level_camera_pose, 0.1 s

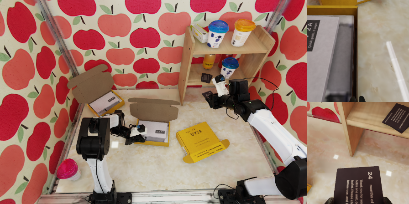R 290 615 546, -28 60 75, 94 2 33, 51. L -66 833 419, 79 60 -10, -10 -3 -99, 3. Camera 888, -1 77 64, 100 1 0
R572654387472560575594502533051 L483708355579560490490497401003

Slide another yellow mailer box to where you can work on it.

R568658376467563570592505539048 L484703349584554496492504400000
